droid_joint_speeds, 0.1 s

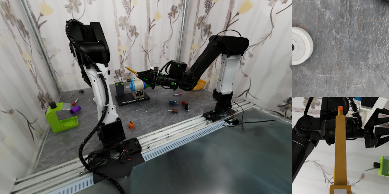R joints 66 96 38 68 9 83, 213 110 239, 54 83 15, 17 7 -98, 16. L joints 8 104 89 -65 11 76, 379 327 132, 18 -15 -97, -93 -35 -12, 51. Camera -328 326 430, 80 -37 -48, -42 -91 0

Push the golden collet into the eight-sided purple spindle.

[0.00, 0.00, 0.00, 0.00, 0.00, 0.00, 1.00, 0.05, 0.28, 0.55, -0.54, -0.42, -0.39, 0.45]
